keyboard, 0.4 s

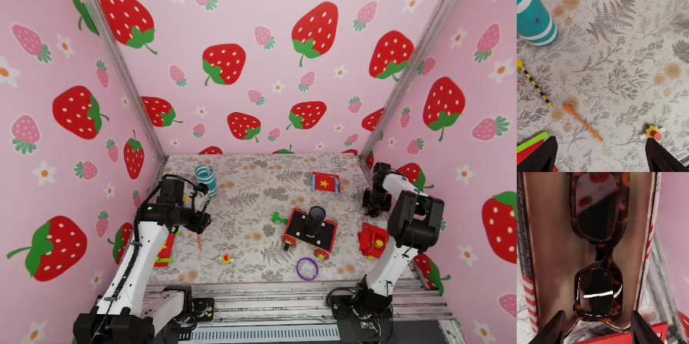R 533 804 509, 30 95 8, 88 -25 -40, 57. L -199 672 382, 24 86 46, 88 0 -47, 76. Camera 863, 1 74 67, 100 -1 0

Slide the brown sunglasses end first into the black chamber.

R> d3 f9 w2 i1 x1
